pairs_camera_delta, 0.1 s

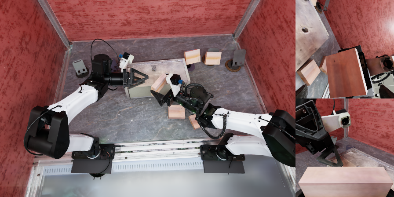R 52 -58 733, -79 -51 35, 62 -70 36, 86. L -20 -83 730, 98 -1 18, 17 -9 -98, 95. Camera 845, -1 -46 -89

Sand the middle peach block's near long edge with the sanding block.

R: position x=+12 y=-28 z=+18 rotation rx=+0.0 ry=-0.3 rz=-1.6 grip=-40 | L: position x=+1 y=-3 z=+20 rotation rx=+10.8 ry=-1.6 rz=+6.6 grip=+1
